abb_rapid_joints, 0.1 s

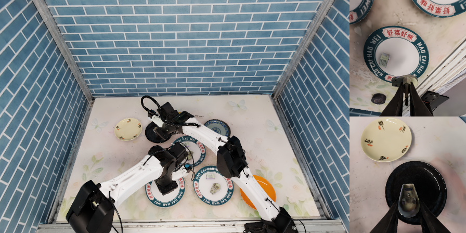R joints 39 152 142 -46 -6 -10, 487 107 58, 35 43 -83, 77 -64 -1, 36. L joints -47 94 70 -68 0 19, 187 99 94, -3 3 -100, -92 -40 2, 12. Camera -78 74 899, 61 -5 -79, -10 -99 -1
T_ROB_R: MoveAbsJ [39.0,152.0,141.8,-46.3,-6.5,-9.8], vmax, fine, tool0;
T_ROB_R: g_MoveTo 36.0;
T_ROB_L: MoveAbsJ [-47.1,94.0,70.1,-67.9,0.3,19.1], vmax, fine, tool0;
T_ROB_L: g_MoveTo 12.1;

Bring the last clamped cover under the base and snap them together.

T_ROB_R: MoveAbsJ [39.8,145.0,131.8,-43.2,-8.5,-12.9], vmax, fine, tool0;
T_ROB_R: g_MoveTo 31.1;
T_ROB_L: MoveAbsJ [-46.6,91.8,82.0,-83.7,0.3,-8.8], vmax, fine, tool0;
T_ROB_L: g_MoveTo 0.0;
